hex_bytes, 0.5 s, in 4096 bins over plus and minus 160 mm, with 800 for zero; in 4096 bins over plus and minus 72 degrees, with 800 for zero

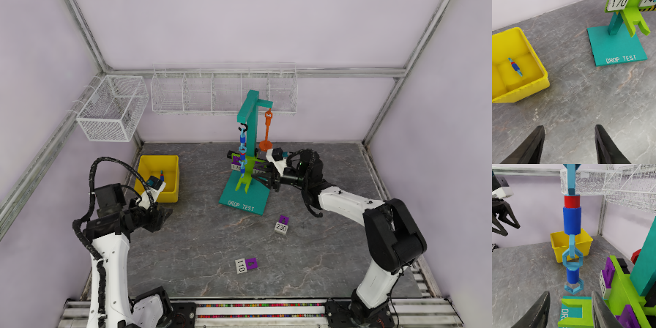R 41 645 496, -96 10 27, 27 1 96, 41. L -263 672 367, 30 70 65, 90 2 -43, 53. Camera 877, 1 77 63, 100 -1 0

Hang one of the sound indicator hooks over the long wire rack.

7EE7FB8017FD7F47FF8C08008008008087FE7FC70E
